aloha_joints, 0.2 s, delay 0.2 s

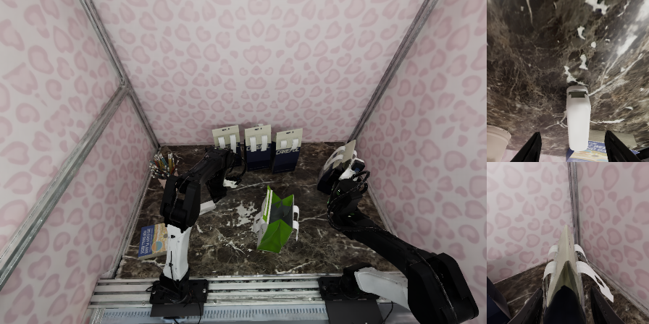R joints 15 66 29 37 45 6, 362 -330 257, 87 -49 -3, -49 -87 -10, 44. L joints -21 122 101 -80 -12 43, 356 205 81, -11 26 -96, -91 -42 -1, 60. Camera -103 70 877, 63 0 -77, -2 -100 -1
[-0.374, 2.129, 1.771, -1.398, -0.210, 0.748, 0.67, 0.254, 1.159, 0.504, 0.642, 0.779, 0.109, 0.50]

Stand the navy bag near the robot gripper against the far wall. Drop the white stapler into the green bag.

[-0.383, 2.152, 1.783, -1.460, -0.238, 0.732, 0.67, 0.254, 1.159, 0.504, 0.642, 0.779, 0.109, 0.49]
